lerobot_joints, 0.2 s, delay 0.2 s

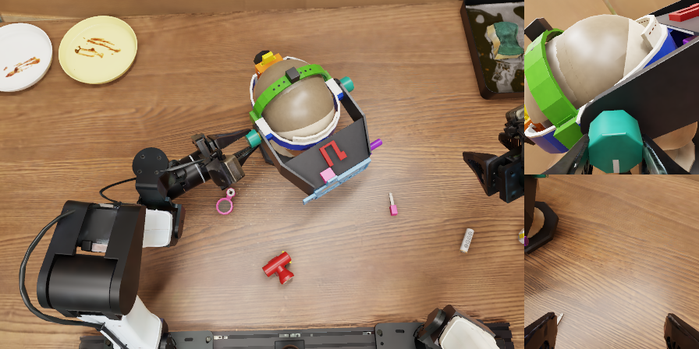R joints -35 70 60 -51 -42 -49, 296 -320 221, 69 33 -65, 43 -90 0, 65. L joints -7 105 28 74 54 39, 358 69 154, 49 -87 -2, -71 -39 -59, 28. Camera 36 34 888, 33 1 -94, -3 -100 -3
{"right_j1.pos": -35.2, "right_j2.pos": 69.9, "right_j3.pos": 60.1, "right_j4.pos": -51.5, "right_j5.pos": -42.4, "right_j6.pos": -48.8, "right_grip.pos": 70, "left_j1.pos": -6.7, "left_j2.pos": 105.0, "left_j3.pos": 28.0, "left_j4.pos": 73.8, "left_j5.pos": 53.9, "left_j6.pos": 38.9, "left_grip.pos": 30}

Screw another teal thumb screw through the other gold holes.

{"right_j1.pos": -35.2, "right_j2.pos": 69.9, "right_j3.pos": 60.1, "right_j4.pos": -51.5, "right_j5.pos": -42.4, "right_j6.pos": -48.8, "right_grip.pos": 70, "left_j1.pos": -6.7, "left_j2.pos": 105.3, "left_j3.pos": 27.9, "left_j4.pos": 74.4, "left_j5.pos": 53.9, "left_j6.pos": 38.9, "left_grip.pos": 70}
